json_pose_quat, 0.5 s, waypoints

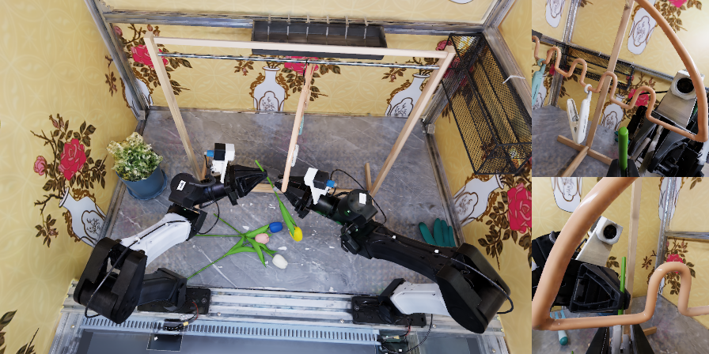R 233 16 312, 37 91 20, 92 -39 6, 17. L 249 67 317, 25 -95 22, -93 -17 33, 4. Camera -175 40 981, 53 2 -85, 5 -100 1
{"right": {"position": [0.233, 0.016, 0.312], "rotation": [0.411, -0.512, -0.370, -0.657], "gripper": 0.017}, "left": {"position": [0.249, 0.067, 0.317], "rotation": [0.575, 0.554, -0.293, 0.526], "gripper": 0.004}}

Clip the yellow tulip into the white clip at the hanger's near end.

{"right": {"position": [0.232, 0.017, 0.308], "rotation": [0.413, -0.520, -0.374, -0.648], "gripper": 0.000}, "left": {"position": [0.246, 0.059, 0.324], "rotation": [0.544, 0.536, -0.321, 0.560], "gripper": 0.000}}
